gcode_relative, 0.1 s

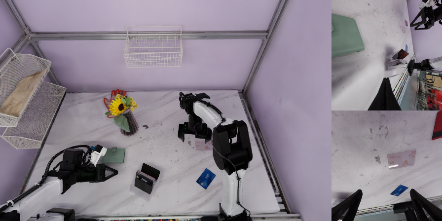R 344 -205 90, -12 -6 -99, -16 -98 8, 95. L 198 150 80, 25 -79 -55, -21 -60 77, 0. Camera -115 -65 882, 63 -1 -78, -2 -100 0

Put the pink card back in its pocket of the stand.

T1 G91 G1 X7.3 Y-10.2 Z-4.2 A0.5 B1.8 C0.8 S95.4
